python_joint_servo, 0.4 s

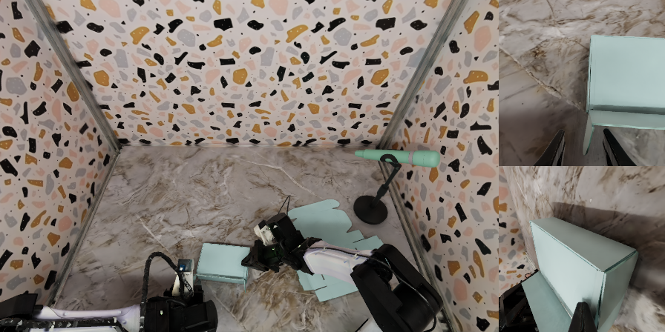R joints 37 95 41 1 -38 53, 225 -6 53, 1 77 -63, -3 -63 -77, 0. L joints -76 67 25 -32 -45 -69, 157 147 52, 73 -2 -68, -2 -100 1, 34. Camera -74 -29 859, 65 2 -76, 2 -100 -1
right.servo_j([0.653, 1.664, 0.724, 0.011, -0.660, 0.922])
right.gripper.move(0.000)
left.servo_j([-1.326, 1.173, 0.433, -0.556, -0.780, -1.205])
left.gripper.move(0.034)

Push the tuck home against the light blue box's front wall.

right.servo_j([0.650, 1.676, 0.719, -0.013, -0.658, 0.915])
left.servo_j([-1.316, 1.181, 0.440, -0.527, -0.779, -1.191])
